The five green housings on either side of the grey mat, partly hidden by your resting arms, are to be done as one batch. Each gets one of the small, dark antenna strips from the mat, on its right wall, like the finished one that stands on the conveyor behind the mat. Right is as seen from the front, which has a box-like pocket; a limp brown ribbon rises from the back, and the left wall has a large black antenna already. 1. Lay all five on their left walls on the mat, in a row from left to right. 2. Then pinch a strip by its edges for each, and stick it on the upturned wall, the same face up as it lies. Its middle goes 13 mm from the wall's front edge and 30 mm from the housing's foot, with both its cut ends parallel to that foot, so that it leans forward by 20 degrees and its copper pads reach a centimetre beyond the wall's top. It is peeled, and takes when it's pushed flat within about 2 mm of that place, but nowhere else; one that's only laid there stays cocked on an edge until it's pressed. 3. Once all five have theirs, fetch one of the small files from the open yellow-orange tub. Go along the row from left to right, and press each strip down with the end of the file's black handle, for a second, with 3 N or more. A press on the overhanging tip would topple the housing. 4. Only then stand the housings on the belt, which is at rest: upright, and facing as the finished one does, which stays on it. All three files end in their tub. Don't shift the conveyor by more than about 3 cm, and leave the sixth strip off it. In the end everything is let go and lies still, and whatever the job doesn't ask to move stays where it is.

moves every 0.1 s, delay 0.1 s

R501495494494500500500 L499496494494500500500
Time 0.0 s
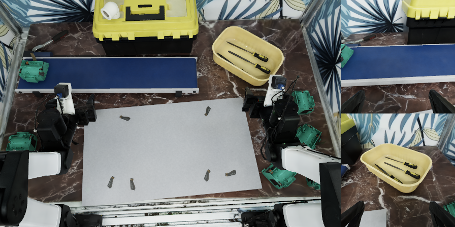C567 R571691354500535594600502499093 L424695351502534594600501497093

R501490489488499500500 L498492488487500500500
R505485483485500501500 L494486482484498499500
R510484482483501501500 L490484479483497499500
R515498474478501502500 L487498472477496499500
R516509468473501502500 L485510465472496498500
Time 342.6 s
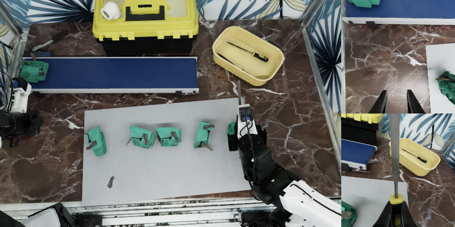C567 R551686329500537593598480508014 L400685325499591542600500502031

R496465511512502508490
R497469509511501507490
R498478506508501505490
R499488503505501503490
R499495502503500501490
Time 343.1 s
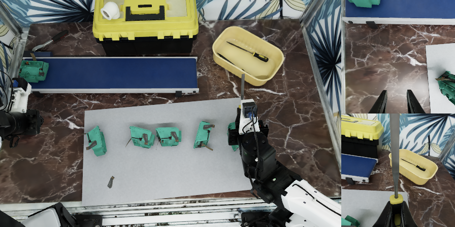C567 R550678332499529596599486505014 L400685325499591542600500502031

R499498501
hold
R499503499
R499504499
R500505499
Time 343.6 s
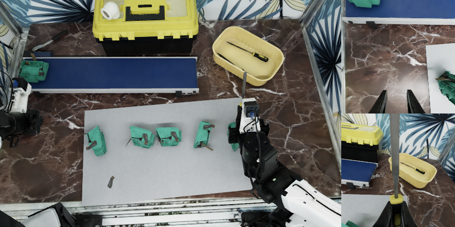C567 R550676332499526597599487504014 L400685325499591542600500502031

R500505499
R500504499
R500503499
R500503499
R500503499
R500503499
R500503499
R500503499
R500503499
R500502499
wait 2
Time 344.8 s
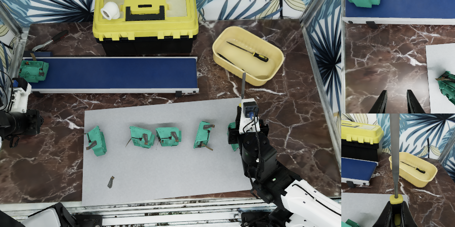C567 R550677332499527596599486505014 L400685325499591542600500502031

hold
R502505506494496496490
R504509511488492492490
R508508520483489488490
R507503526481486487490
R508502530479485486490
R511504530477485486490
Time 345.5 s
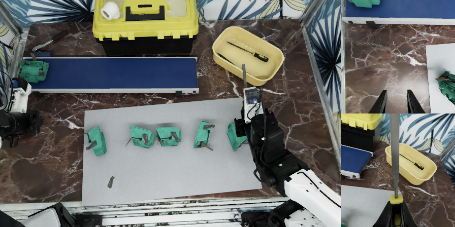C567 R555679339498542591596477513014 L400685325499591542600500502031

R512506530476484485490
R513506529476484485490
R513506526476484486490
R513506524477485486490
R514506522477486487490
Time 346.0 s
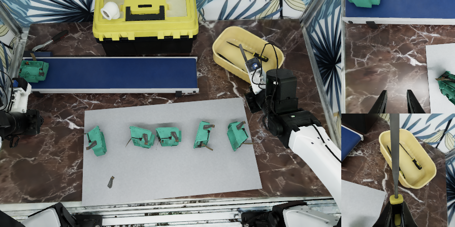C567 R563679354498565576588465532014 L400685325499591542600500502031

R515507521477487487490
R516507521477487487490
R517507520477487487490
R518509520477488487490
R518512520477488487490
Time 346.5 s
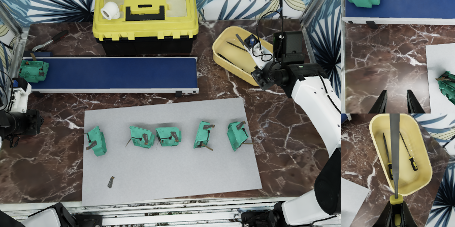C567 R570679368502582558576461552014 L400685325499591542600500502031

R518517521477489487490
R520522521478490487490
R520526517479491487490
R519527512481493488490
R516525507483494490490
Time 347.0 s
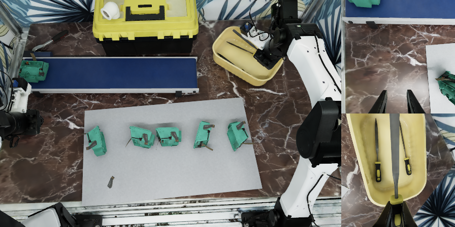C567 R576685383509592539562464570014 L400685325499591542600500502031

R511517500487496493490
R510515498489497494490
R509514498490497495490
R509514502492498495490
R509515502492498496490
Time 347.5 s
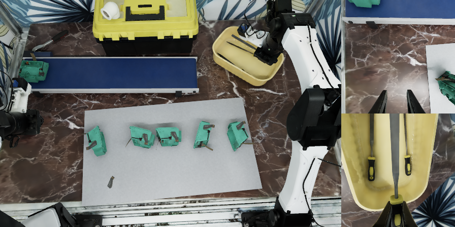C567 R578690386513594532557467575014 L400685325499591542600500502031

R508514499493499496490
R507512500493499497490
R507512499494499497490
R507512501494499497490
R507512498494500497490
